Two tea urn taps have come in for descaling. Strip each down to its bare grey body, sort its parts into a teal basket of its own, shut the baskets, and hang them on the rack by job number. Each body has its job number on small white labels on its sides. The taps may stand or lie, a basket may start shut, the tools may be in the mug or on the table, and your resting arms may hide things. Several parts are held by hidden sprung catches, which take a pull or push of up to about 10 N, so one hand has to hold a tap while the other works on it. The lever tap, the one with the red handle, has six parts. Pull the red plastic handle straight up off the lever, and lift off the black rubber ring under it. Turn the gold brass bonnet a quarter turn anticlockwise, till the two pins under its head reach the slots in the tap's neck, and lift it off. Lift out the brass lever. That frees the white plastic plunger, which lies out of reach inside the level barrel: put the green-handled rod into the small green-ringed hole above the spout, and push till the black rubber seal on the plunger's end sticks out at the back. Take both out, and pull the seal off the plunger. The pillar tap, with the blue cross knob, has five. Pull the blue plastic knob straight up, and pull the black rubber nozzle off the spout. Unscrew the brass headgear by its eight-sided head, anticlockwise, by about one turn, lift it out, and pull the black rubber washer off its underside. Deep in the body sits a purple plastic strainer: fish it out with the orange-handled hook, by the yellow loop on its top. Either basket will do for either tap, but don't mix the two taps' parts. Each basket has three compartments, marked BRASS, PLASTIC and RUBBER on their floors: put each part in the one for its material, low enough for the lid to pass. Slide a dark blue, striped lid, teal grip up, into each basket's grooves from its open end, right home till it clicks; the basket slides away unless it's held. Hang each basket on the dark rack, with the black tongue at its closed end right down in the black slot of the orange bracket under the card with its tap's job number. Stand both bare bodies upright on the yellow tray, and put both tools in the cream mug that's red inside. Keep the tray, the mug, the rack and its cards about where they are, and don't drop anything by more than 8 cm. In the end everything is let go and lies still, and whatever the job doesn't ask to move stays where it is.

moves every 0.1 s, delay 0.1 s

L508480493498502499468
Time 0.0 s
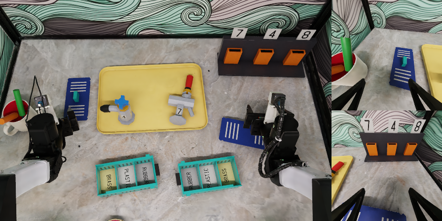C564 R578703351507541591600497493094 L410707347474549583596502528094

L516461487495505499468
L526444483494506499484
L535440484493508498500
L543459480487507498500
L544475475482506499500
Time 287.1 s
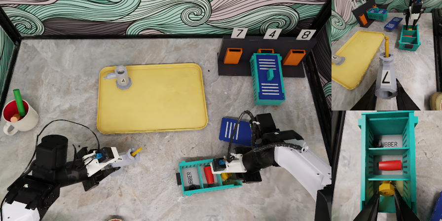C564 R547718300453588490486504599030 L466694304573557537538511408036

R499501502502500501508
R499501502502500501508
R500501502501500500505
R500500502
R500500502
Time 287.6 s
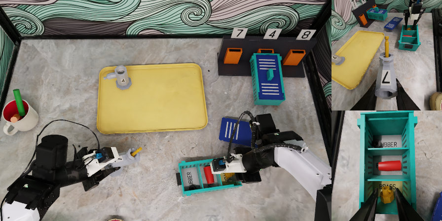C564 R547718300453588491486503599037 L466694304573557537538511408036

hold
hold
hold
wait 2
R501489501 L506490515497498494490
R501477501 L512480530493496488490
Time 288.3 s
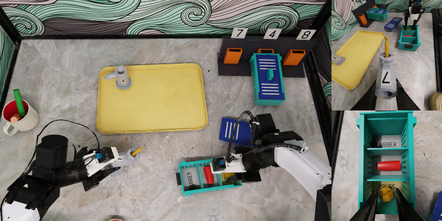C564 R547718301453588491486502599037 L466694304573557537539511408036

R501466501 L520469543491494482490
R501461500 L525461549492493479490
R500460494499505504495 L529460542493493478490
R499461488496510508495 L532460537494494478490
R497466487495511509500 L529467528495496481490
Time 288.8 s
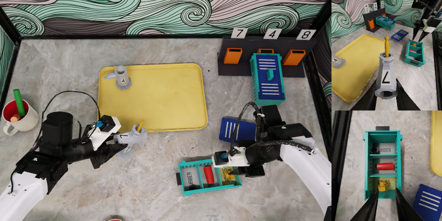C564 R547707303451587494487499599034 L471687319578549538548491413036

R494463488494513511500 L534470523494496482490
R491461490494514513500 L538471521493495482490
R492464491495514512500 L536473518495495484490
R491462491495515513500 L537475513495493483490
R490459491495516515500 L539477508495490483490
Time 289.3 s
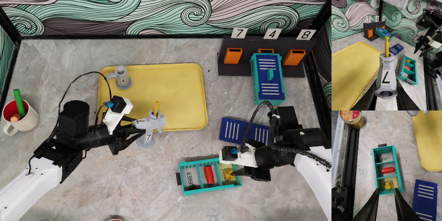C564 R546695299441581499502502600033 L484680325586537536548471417036

R491463493495514513500 L535480506496491485490
R490462493495514514500 L532487496496490485490
R489461493495515514500 L527494489495489485490
R490464494495514514500 L523498487496489487490
R489462495496514514500 L520497481498491490490
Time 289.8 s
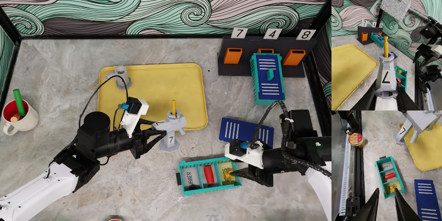C564 R543683297431572507518508598033 L499678320589527537546456423036

R489462496496514514500 L516494481502491492490
R489462496496514514500 L514495477504492494490
R487460496496515514500 L510494472505493494490
R486460497496515515500 L506492471506492494490
R486461499497514514500 L504491473506492494490
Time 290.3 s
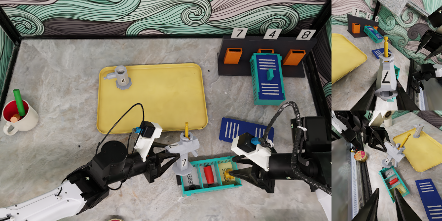C564 R540672295424563517534516593033 L507683306589528537546452425036

R482456501497516516500 L501488487506492494490
R478451503498518518500 L498485501505492494490
R472450508498519519500 L496484510505492494490
R469453515499520518500 L496484510505492494490
R469473529499518513500 L497484508505494494490
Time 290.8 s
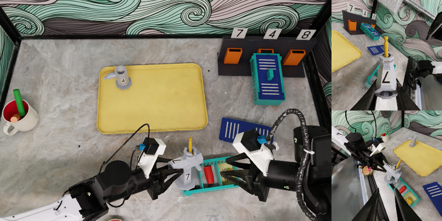C564 R531658291418550526544527586033 L509684298588527538547453425036

R472492541500516508500 L498484507505495494490
R476503546501513505500 L498486506504496494490
R484499538504511504500 L499489504503497495490
R490496532508508504500 L500494502502498497490
R494496526510506504500 L500497501
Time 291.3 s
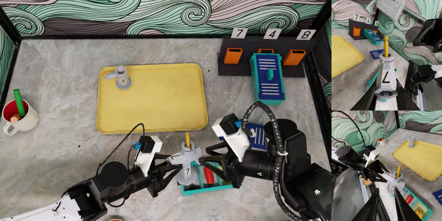C564 R521661299419550530551537577033 L508681301587522543548453426036

R495496523510504504500
R496499522509504503500
R496497520509504503500 L500502499
R496494517509503503500 L500502499
R497493517509503503500 L500502499
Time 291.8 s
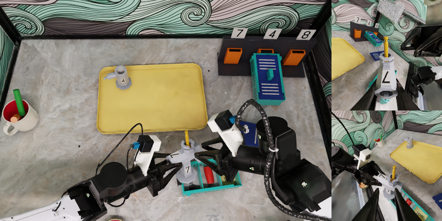C564 R520665303419549532552537577033 L508680301587520545549454426036

R497494516508503503500
R498495516508503503500
R498495515508503503500
R499492514508503503500
R499489512508503503500
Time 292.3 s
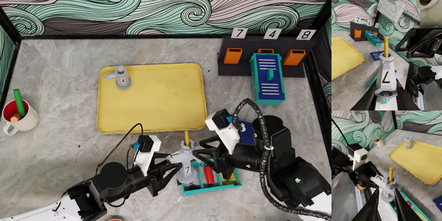C564 R519668305419549532552536577033 L508680301587520545549454426036

R499488511508503503500
R500488511508503503500
R500489510507503503500
R500489510507503502500
R500489509506503502500
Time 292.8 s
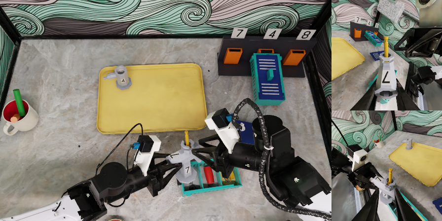C564 R518668306418547533552535578033 L507680301587520545549454426036

R501491507505502502500
R501493505504502501500
R501496502
R500498500
hold
